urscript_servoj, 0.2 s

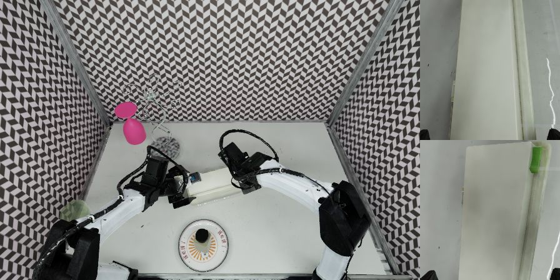R joints 42 104 81 -46 28 108, 360 -90 131, 53 -15 -83, -82 -35 -46, 90. L joints -20 80 43 -12 25 53, 314 119 118, 42 -59 -68, -91 -26 -33, 94. Camera -103 34 888, 64 1 -77, 0 -100 -1
servoj([0.7254, 1.8110, 1.4118, -0.8011, 0.4848, 1.8798]) # right
rq_move(13) # right
servoj([-0.3414, 1.3924, 0.7577, -0.2031, 0.4279, 0.9272]) # left
rq_move(0) # left

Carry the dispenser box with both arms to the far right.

servoj([0.7008, 1.8696, 1.4863, -0.8766, 0.5347, 1.9605]) # right
rq_move(10) # right
rq_move(1) # left
